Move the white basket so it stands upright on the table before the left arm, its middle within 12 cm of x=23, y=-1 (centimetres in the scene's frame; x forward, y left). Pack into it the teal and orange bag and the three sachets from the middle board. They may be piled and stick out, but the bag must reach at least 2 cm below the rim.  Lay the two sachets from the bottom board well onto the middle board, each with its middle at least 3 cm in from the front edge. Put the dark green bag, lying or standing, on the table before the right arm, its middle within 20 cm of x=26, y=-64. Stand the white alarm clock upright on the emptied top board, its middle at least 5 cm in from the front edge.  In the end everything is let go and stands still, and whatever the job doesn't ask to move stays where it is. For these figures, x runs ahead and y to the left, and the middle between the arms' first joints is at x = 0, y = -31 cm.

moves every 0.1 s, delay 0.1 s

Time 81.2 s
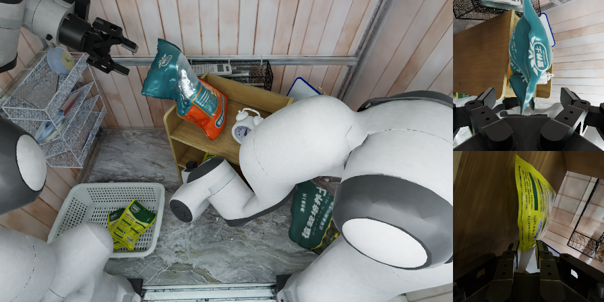C551 R506671380537544582485416552020e552555288 L442588397584555499554417483085e421554284

R493500469501503500490
R496499473500504500490
R495499475500504500490
R496500482
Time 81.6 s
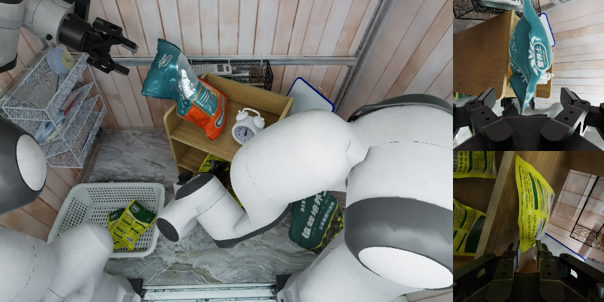C551 R503671368541543580488415552020e551555285 L442588397584555499554417483085e421554284

R497500486500502500490
R498500489
R497501486500502499490
R497501488
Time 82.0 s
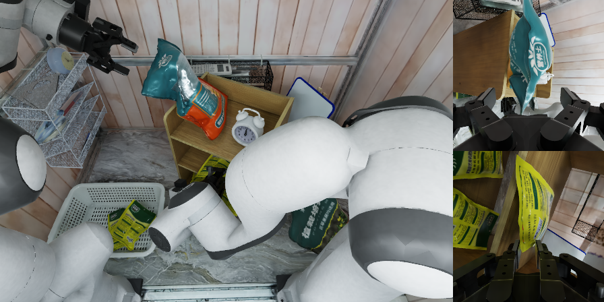C551 R501671362543543580489415552019e550555284 L442588397584555499554417483085e421554284

R498501494
R498502495
R497502494
R496503491
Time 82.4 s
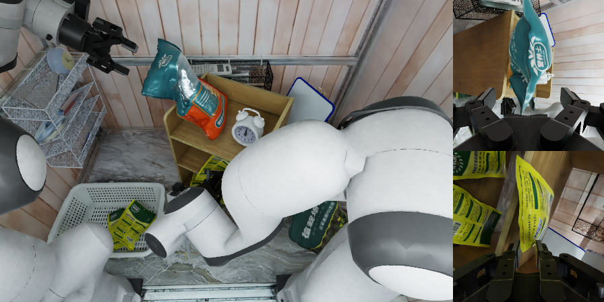C551 R500671360544542579488415551019e549555284 L442588397584555499554417483085e421554284

R496504491
R497504493
R498503496
R499503497
